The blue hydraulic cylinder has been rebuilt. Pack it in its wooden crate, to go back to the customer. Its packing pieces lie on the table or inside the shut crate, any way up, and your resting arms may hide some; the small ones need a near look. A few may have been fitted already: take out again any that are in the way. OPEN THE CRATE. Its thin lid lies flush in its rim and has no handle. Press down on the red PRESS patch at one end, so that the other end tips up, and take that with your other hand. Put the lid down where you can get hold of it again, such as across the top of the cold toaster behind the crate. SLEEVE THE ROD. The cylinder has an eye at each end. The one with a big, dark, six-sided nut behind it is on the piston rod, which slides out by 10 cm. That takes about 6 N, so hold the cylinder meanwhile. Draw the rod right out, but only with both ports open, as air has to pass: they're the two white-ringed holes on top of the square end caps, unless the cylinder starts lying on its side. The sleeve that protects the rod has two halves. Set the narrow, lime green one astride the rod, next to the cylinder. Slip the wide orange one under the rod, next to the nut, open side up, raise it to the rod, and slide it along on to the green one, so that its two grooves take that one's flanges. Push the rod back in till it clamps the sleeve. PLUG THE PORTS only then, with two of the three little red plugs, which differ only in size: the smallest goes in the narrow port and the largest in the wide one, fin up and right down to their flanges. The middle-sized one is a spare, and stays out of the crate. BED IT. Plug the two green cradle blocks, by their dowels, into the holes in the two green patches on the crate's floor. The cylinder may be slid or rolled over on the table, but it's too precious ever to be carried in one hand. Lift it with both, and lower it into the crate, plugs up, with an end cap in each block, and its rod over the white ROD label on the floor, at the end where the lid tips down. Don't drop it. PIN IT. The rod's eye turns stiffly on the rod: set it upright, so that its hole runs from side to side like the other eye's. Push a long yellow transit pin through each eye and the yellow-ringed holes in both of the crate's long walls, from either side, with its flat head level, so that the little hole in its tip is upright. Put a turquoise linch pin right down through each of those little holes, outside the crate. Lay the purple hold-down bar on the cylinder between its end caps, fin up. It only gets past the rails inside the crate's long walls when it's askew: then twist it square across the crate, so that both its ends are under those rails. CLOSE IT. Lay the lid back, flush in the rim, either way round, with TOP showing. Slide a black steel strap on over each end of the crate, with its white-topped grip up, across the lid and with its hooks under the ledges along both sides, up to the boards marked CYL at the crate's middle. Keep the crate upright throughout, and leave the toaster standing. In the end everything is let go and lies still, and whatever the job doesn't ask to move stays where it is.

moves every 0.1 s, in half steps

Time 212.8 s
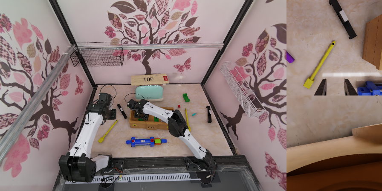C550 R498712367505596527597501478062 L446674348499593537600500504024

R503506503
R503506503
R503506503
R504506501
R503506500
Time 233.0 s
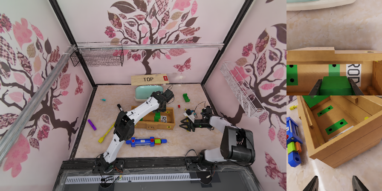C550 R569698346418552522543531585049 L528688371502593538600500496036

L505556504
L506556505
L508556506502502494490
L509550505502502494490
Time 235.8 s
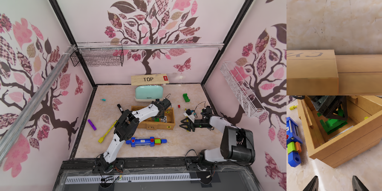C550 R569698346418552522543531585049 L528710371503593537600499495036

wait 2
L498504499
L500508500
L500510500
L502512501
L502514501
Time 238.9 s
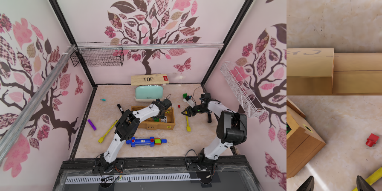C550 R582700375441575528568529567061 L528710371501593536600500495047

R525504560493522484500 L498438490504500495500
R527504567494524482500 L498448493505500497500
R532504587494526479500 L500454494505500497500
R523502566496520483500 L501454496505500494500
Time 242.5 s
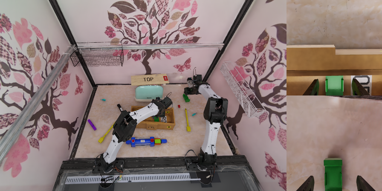C550 R601701425494586550599499514061 L528702369503592538600499496047

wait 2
R495524503
R491542511
R489550509
R492558506
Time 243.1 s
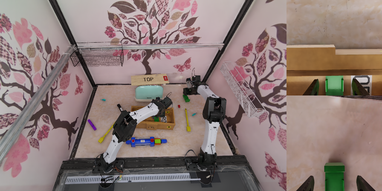C550 R600704427494586551599499514061 L528703369503592538600499496047

R497550503
R502542504
R502538501
R503534500
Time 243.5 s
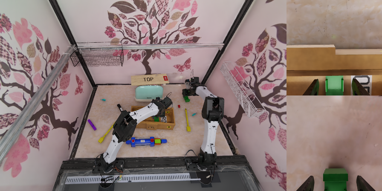C550 R599709429494586551599499514061 L528703369503592538600499496047

R503532497
R501532496
R501534496
R501536496
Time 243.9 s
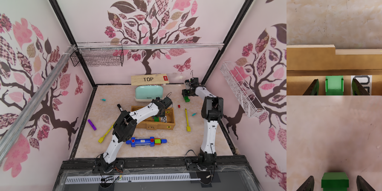C550 R600712430494585552599499514061 L528703369503592538600499496047

R501532493
R501528490
R501520490
R501518490
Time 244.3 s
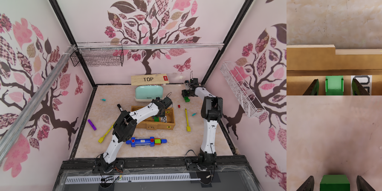C550 R600713430494585552599499514061 L528703369503592538600499496047

R501518490
R501518490
R501516490
R501512493
R501506496
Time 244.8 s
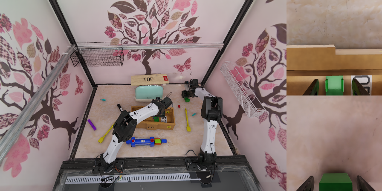C550 R599715429494586550599499514061 L528703369503592538600499496047

hold
hold
hold
R500500500500500500464
R500500500500500500464
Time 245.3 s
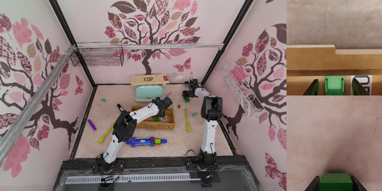C550 R600715429494586550599499514040 L528703369503592538600499496047

R500500500500500500480
R500500500500500500490
R500500500500500500490
R500500500500500500490
R498488499 L476484498497502500500
R500476497497502500490 L451468493
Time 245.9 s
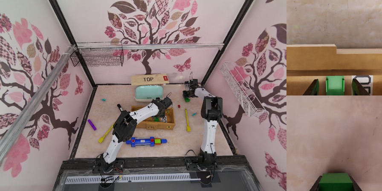C550 R600715429494586550599499514036 L527704369501593537600500496047

R498466496 L432450488496504502500
R498464496 L443434497
R488446493 L445420501504504493500
R479430490500502500490 L441426492504504493500
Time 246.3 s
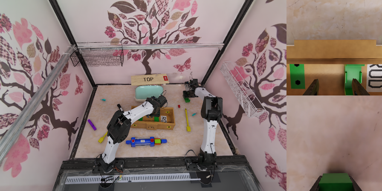C550 R599715427494588546599500513036 L516698368500594535600502496047

R470410486502504501490 L429432488501504496500
R474410491 L450444492501504496500
R467394483506504502490 L448446493502504494500
R460384477507504501490 L441450487501504496500
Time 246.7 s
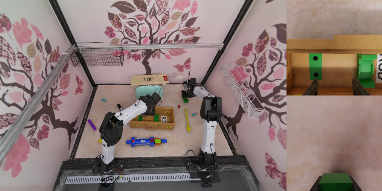C550 R594712424494590542599501512036 L507693366499594534600502497047

R450376466507504501490 L425446484
R461392475507504501490 L447448492502504494500
R459400468504504501490 L447450489502504494500
R460412461502506501490 L442458485501504496500
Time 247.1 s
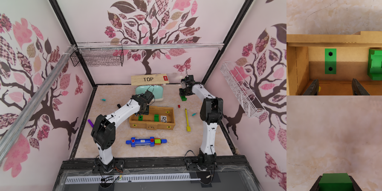C550 R586701420493590543599502511036 L496688365499594534600502497047

R455406454502508501490 L425458481
R466410463504506501490 L442458488502504494500
R457408461506506500490 L445458485504504493500
R452414457503508500490 L442462482502506494500
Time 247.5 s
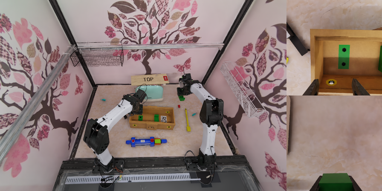C550 R579694415494591542600502509036 L485684363499594533600502499047

R442418451501510498490 L426464477501504496500
R456424463503508500490 L445466485504504495500
R451420465507508501490 L446466481504506495500
R450416466507510501490 L443470478504506495500
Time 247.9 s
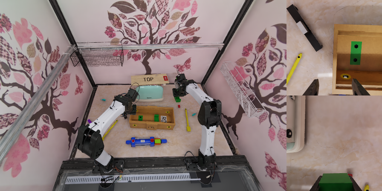C550 R569692409496592539600501508036 L475681360499594533600501500047

R444412461507510501490 L425470474504504495500
R458416470509508502490 L446472481504504495500
R452422467507508501490 L450472476507504495500
R450428463507510501490 L447476473504506495500
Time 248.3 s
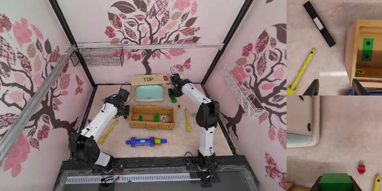C550 R559688405497593538600501506036 L464679357498595533600501502047

R441430461507512498490 L430476465504504495500
R457438467507508498490 L448474478507504495500
R454436464508508499490 L453476471508504496500
R453440463508510499490 L453482466508504496500
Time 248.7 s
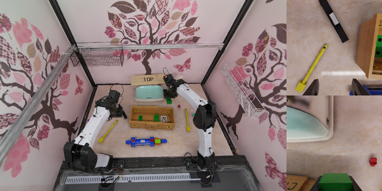C550 R549685399498593538600500504036 L453677353498594534600501504047

R448436459508512499490 L438482459508500496500
R459438468508510499490 L455478470508502496500
R454444464508510499490 L483480486508506496500
R456454463507512498490 L504488495505510497500
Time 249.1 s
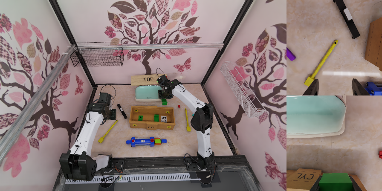C550 R539680394499592540600500502036 L445676348496594535600501507047

R449460458505512497490 L508492499505508497500
R462466468505510497490 L508490499505506497500
R457478467505508497490 L507488501505506497500
R456488466504510495490 L506488502505504497500
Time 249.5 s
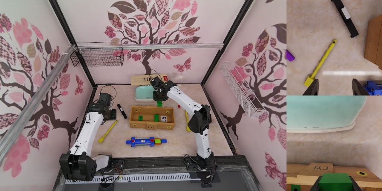C550 R529677388500591542600500500036 L445676348498594535600500505047

R444488464505512497490 L504490501504502498500
R458484472505510497490 L503492503
R455488470507508498490 L502494504
R456492471508508496490 L499496504
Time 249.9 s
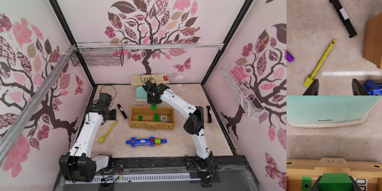C550 R519679383500590543600500499036 L446675348499593536600500504047

R446496471508510496490 L499496504
R458492478508508496490 L499496504
R455498476508506496490 L500496503
R458504475508506496490 L500496503
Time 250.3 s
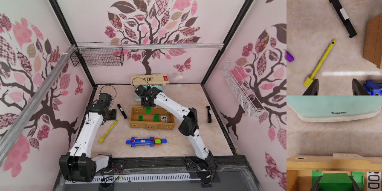C550 R508681378501590544600500498036 L446675348499593536600500504047

R453506479510508498490 L500496503
R462504484510508498490 L499496504
R467504483507506498490
R476500488507504498490
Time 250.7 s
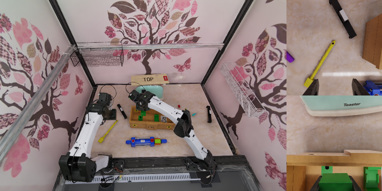C550 R499686374501589546600501497036 L446674348499593537600500504047

R481498492508504499490
R485496493508504496490
R487496497508504496490
R487494497507502498490
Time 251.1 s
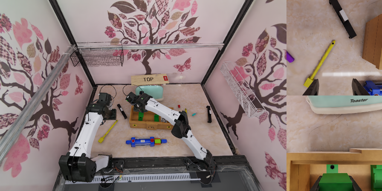C550 R496688373501588547600501496036 L446674348499593537600500504047

R494494495507502498490
R497490497507502498490
R496490499507502498490
R494494498505502497490
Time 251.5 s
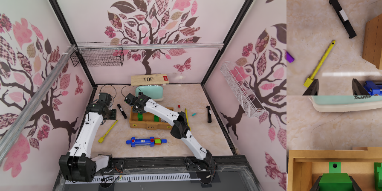C550 R494689372501588547600501496036 L446674348499593537600500504047

R497492500505502497490
R502488501505502497490
R507482501505502497490
R509480502505502497490
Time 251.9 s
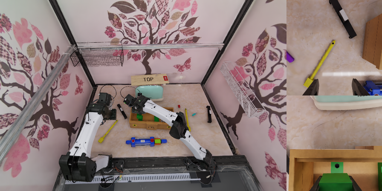C550 R492691371501588547600501496036 L446674348499593537600500504047

R509480502505502497490
R509480502505502497490
R507484501505502497490
R506490500
